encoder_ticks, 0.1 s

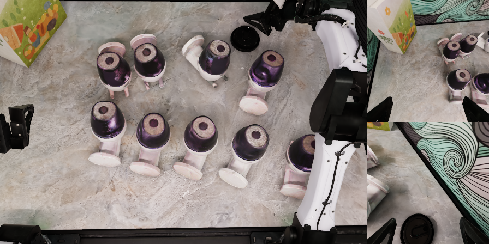R joints -6 141 126 -35 -48 -52, 602 -240 141, 50 70 -51, 85 -50 16, 87. L joints -4 48 70 -62 2 1, 233 280 304, 76 -8 -64, -11 -99 0, 93. Camera -1 -21 828, 37 -3 -93, -1 -100 2
1977,3649,3479,1647,1500,1457,87,2004,2597,2843,1348,2069,2060,93

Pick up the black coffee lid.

1977,3650,3480,1647,1502,1452,88,2004,2597,2843,1348,2069,2060,93
